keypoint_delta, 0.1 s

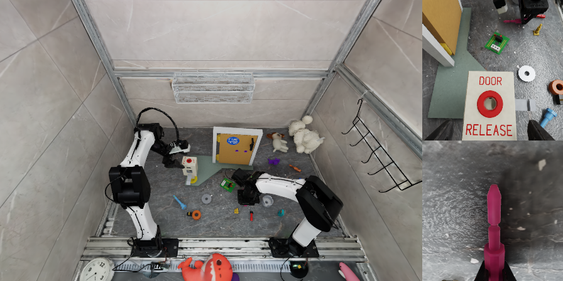R 182 884 321, -1 100 1, 100 1 0, 14. L -133 696 460, 70 71 -5, -7 0 -100, 71. Camera 901, 0 77 64, 100 0 0

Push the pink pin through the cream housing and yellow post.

R500503501514500497486500496 L500500500500500505500500496
